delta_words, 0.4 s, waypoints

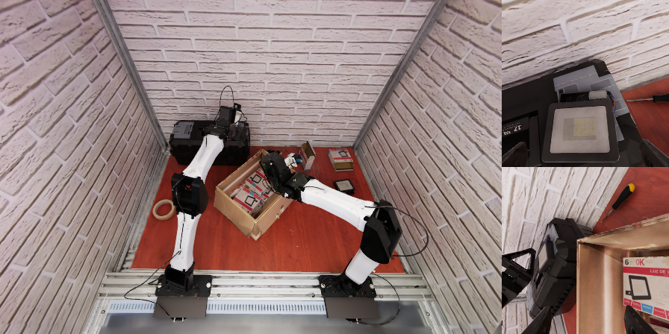R 85 643 535, -13 48 87, 46 80 -38, 59. L -71 634 744, 13 57 81, 95 17 -27, 92. Camera 893, 1 78 63, 100 -2 0

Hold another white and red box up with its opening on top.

R right 103 up 27 away 53 tipaway 5 ccw 14 tipright 23 close 1 L right 0 open 1
